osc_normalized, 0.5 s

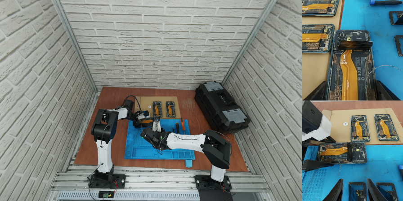R 292 27 100, 80 0 -61, 1 -100 0, 40. L 390 107 27, 9 -73 -68, -100 -5 -7, 77. Camera -123 71 894, 64 -1 -77, 1 -100 2

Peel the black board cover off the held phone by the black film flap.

[0.075, 0.058, -0.057, 0.000, 0.004, 0.001, 0.15, 0.004, -0.002, 0.000, 0.000, -0.002, 0.002, 0.23]
